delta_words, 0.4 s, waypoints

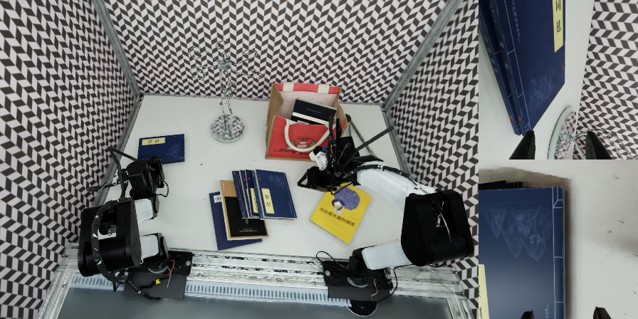R 225 789 423, -54 82 20, 84 53 10, 35. L -294 778 507, -7 40 91, -3 -92 40, 30. Camera 867, 0 83 55, 100 0 0

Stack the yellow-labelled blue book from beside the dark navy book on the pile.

R left 18 down 45 near 7 tipright 1 close 1 L right 105 up 9 near 46 tipnear 10 cw 31 tipleft 4 open 1
